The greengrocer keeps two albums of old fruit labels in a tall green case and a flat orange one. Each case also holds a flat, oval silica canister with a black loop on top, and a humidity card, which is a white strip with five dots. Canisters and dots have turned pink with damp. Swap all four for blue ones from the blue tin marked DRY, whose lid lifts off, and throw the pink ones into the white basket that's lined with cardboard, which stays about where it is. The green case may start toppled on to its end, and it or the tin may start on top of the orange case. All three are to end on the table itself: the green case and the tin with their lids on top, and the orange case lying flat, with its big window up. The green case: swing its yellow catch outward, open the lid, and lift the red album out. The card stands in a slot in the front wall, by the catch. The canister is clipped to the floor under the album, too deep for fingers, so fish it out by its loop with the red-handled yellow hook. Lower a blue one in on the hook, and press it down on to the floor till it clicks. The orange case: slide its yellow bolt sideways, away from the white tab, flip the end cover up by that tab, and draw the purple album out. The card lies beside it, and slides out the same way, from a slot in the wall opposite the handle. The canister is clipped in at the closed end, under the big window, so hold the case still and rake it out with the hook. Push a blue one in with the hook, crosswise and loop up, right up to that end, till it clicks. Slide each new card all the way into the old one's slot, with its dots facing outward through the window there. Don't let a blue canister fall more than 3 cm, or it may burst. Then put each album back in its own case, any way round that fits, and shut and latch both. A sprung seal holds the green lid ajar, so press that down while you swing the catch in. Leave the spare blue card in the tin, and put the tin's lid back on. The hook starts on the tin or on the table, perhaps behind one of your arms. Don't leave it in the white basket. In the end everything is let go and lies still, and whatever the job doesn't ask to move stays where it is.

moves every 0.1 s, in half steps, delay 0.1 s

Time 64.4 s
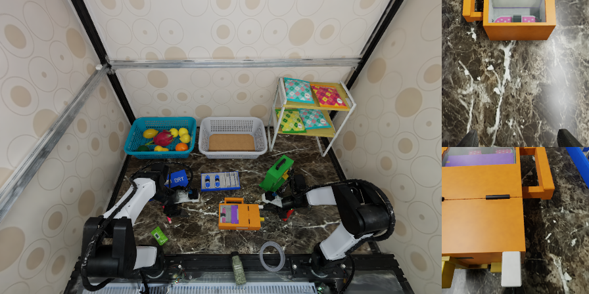C551 R550717335417556500501501600000 L472697328557582499499499400065

hold
hold
R499498502504500501500
R502484501504500501514
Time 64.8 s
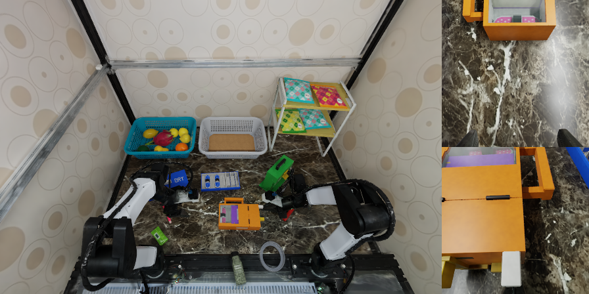C551 R550716335417556500501501600000 L472697328557582499499499400065

R503468499503500502507
R503454499504500501505
R500446500
R497446498501500498500
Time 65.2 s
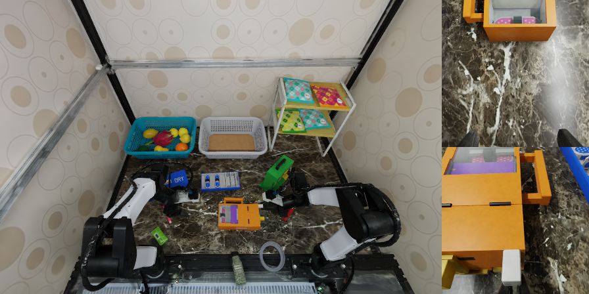C551 R550712335417556500500499600006 L472697328557582499499499400065

R493450495
R489454495497502491500
R486458493494502484500
R482464495494504474500
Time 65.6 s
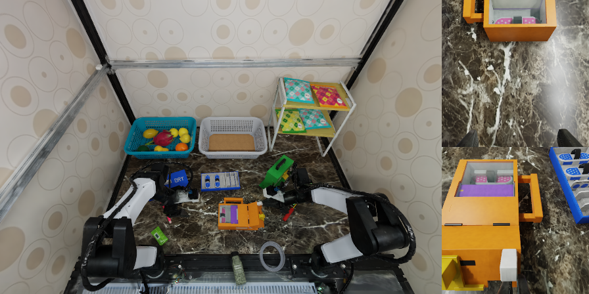C551 R548704336417556501499497600006 L472697328557582499499499400065

R483472496493508468500
R487482498495510462500
R488488499494512459500
R488492499494512459500
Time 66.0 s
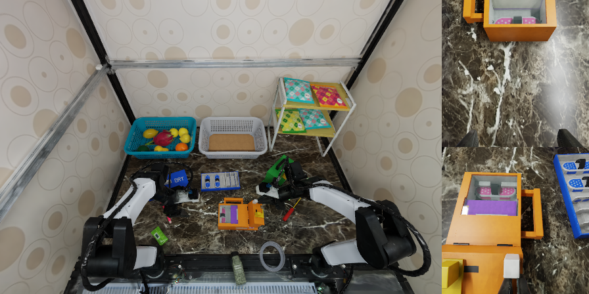C551 R543697336424565499496497600006 L472697328557582499499499400065

R490494500494512459500
R490496500495512458500
R491500503495512458500
R488508506496514456500
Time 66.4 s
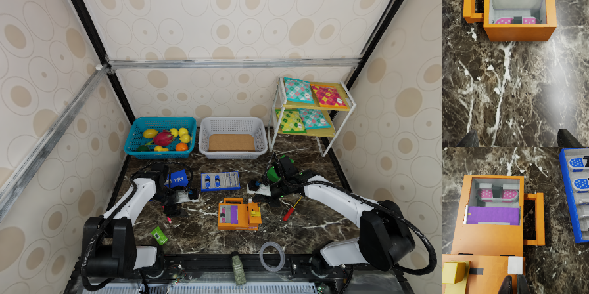C551 R538693335434575498495498600006 L472697328557582499499499400065

R492512509497514454500
R492516509499514456500
R493516510501514457500
R493518510502514455500
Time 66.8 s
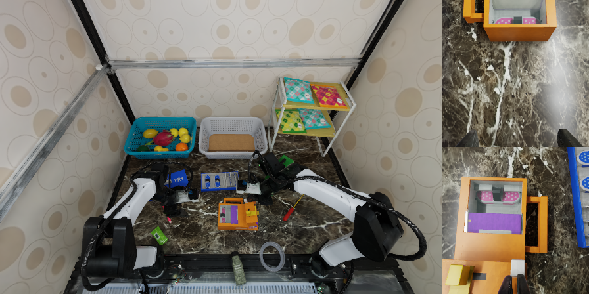C551 R532692334448585496494501600006 L472697328557582499499499400065

R493520510502514455500
R494522513504514456500
R496524512505514457500
R496526512506512456500
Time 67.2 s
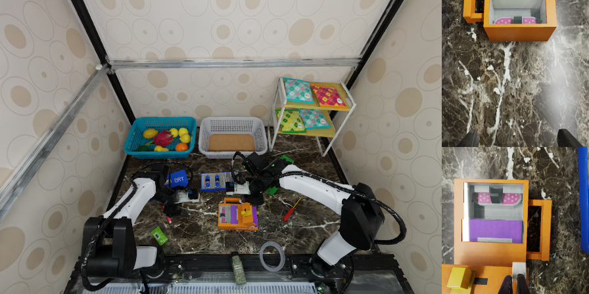C551 R527694334463593496495503600006 L472697328557582499499499400065

R494528513506512456500
R491538513506510456500
R491544513506510456500
R504536512507510466500
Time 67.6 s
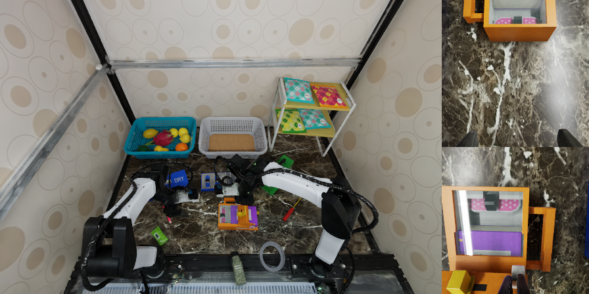C551 R521698335479598495496504600006 L472697328557582499499499400065

R515520513509510477500
R528476512508510488500
R529440510508508498500
R528420512508508503500
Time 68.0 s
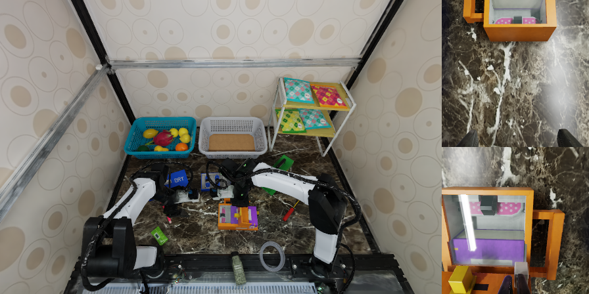C551 R520701334487599494497505600006 L472697328557582499499499400065

R549424503508508520527
R572440491504510532527
R594474480504508537540
R587498483505504538537
